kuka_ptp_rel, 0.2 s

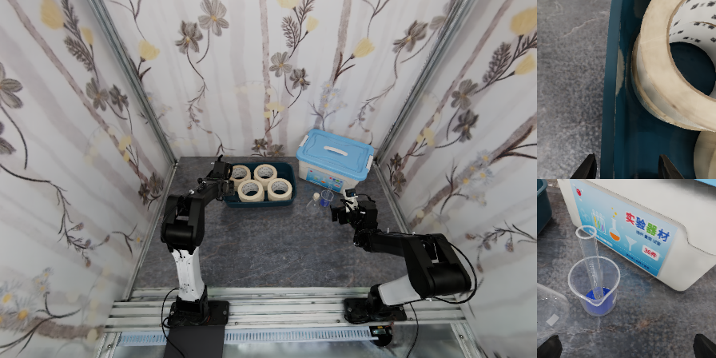R joints 5 86 24 34 -3 -6, 384 -264 97, 88 12 -46, 17 -98 8, 95. L joints -6 116 79 -19 -5 -9, 499 260 69, 56 3 -83, 4 -100 0, 45. Camera -125 72 903, 63 -2 -77, -2 -100 0

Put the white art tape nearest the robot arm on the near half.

L: PTP_REL {A1 -0.01, A2 -0.93, A3 1.47, A4 -2.30, A5 0.17, A6 0.21}
